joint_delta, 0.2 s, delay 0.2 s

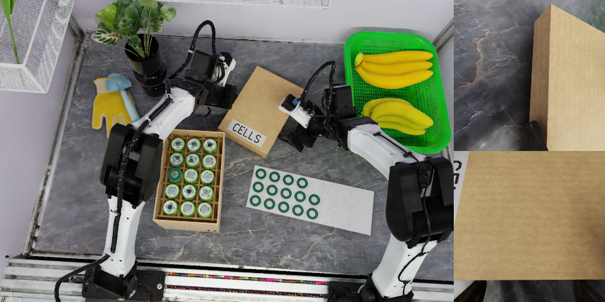R joints 14 120 75 -14 -32 -41, 446 -106 32, 32 61 -72, 89 -45 1, 85. L joints -19 135 105 -25 25 -9, 523 57 39, 34 -56 -76, -37 -82 44, 0. Camera 43 53 901, 34 2 -94, 6 -100 0

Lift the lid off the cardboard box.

R507500490578449496501 L483510494502543505500
